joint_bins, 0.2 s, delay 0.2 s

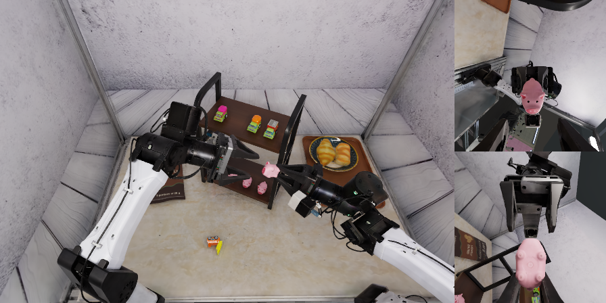R joints 32 59 44 27 -35 -59, 245 -42 385, 40 90 17, 31 -30 90, 19. L joints -25 86 103 -59 61 -71, 243 33 412, -3 -95 -32, 31 -31 90, 50. Camera -147 86 893, 67 0 -74, -1 -100 0

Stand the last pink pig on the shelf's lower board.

128 128 128 128 128 128 51 119 128 118 151 124 114 148
